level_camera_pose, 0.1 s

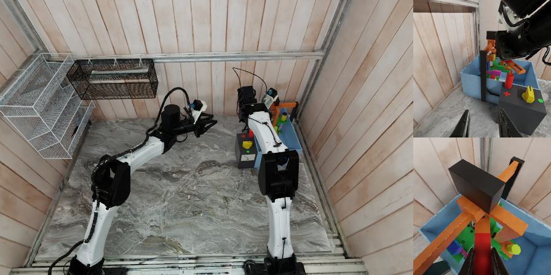R 237 698 684, 59 60 54, 67 1 -74, 20. L 5 682 651, 91 12 39, 40 1 -92, 32. Camera 903, -2 78 63, 100 3 0
R559675421559560554567501426020 L501670413591512539540501408032

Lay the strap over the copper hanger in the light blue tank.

R559676423559560554568499427000
